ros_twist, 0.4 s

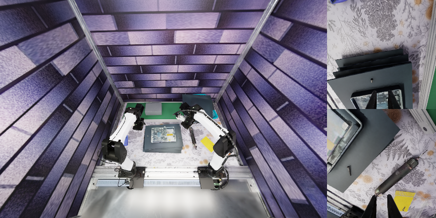R 298 -126 187, 6 3 -100, 72 -69 2, 16. L 288 249 183, 5 1 -100, 99 -13 5, 16. Camera -99 47 920, 63 1 -78, 0 -100 -2

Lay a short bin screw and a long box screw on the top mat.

right_twist: {linear: {x: -0.001, y: 0.000, z: 0.001}, angular: {x: 0.01, y: 0.00, z: 0.00}}
right_gripper: {position: 0.017}
left_twist: {linear: {x: -0.001, y: -0.001, z: 0.000}, angular: {x: 0.00, y: 0.00, z: 0.00}}
left_gripper: {position: 0.017}
